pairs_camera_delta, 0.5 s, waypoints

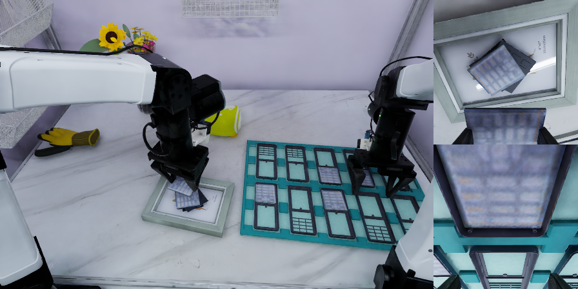R 361 107 634, -3 90 42, 99 8 -11, 69. L -71 78 582, 4 74 68, 91 26 -33, 51. Camera 558, -2 -73 -68

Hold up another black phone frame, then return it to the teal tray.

R: position x=+0 y=+13 z=+11 rotation rx=-1.9 ry=-0.1 rz=+0.1 grip=+1 | L: position x=+0 y=+0 z=+0 rotation rx=+0.0 ry=-0.1 rz=+0.0 grip=-4
